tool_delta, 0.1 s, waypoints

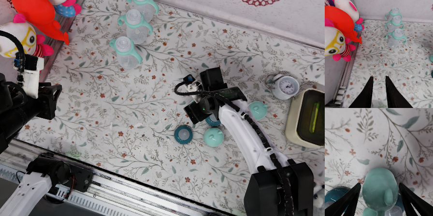R 141 737 175, -11 98 14, 83 1 56, 82. L -284 525 178, 17 71 69, 97 0 -24, 27. Camera 762, 1 97 23, 100 -1 0

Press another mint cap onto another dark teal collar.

R501501501500500501459 L500500500500500501501
